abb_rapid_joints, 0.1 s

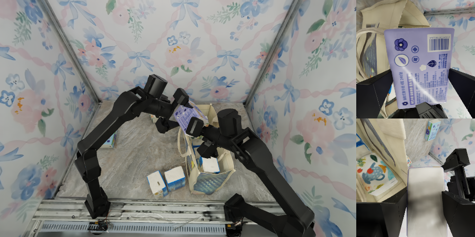R joints 36 59 77 -47 -6 -133, 239 -113 368, 64 59 -49, -16 73 67, 41. L joints -45 106 129 -62 22 -82, 287 -74 382, 24 -77 -59, 32 -51 80, 86. Camera -126 -51 867, 63 1 -77, 3 -100 1
T_ROB_R: MoveAbsJ [35.9,59.1,77.3,-47.4,-5.9,-133.1], vmax, fine, tool0;
T_ROB_R: g_MoveTo 41.2;
T_ROB_L: MoveAbsJ [-45.2,106.2,129.2,-62.1,21.8,-82.0], vmax, fine, tool0;
T_ROB_L: g_MoveTo 86.0;

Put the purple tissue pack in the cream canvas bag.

T_ROB_R: MoveAbsJ [34.9,60.5,80.3,-52.7,-4.8,-124.3], vmax, fine, tool0;
T_ROB_R: g_MoveTo 0.0;
T_ROB_L: MoveAbsJ [-44.3,104.3,129.6,-63.6,21.1,-81.2], vmax, fine, tool0;
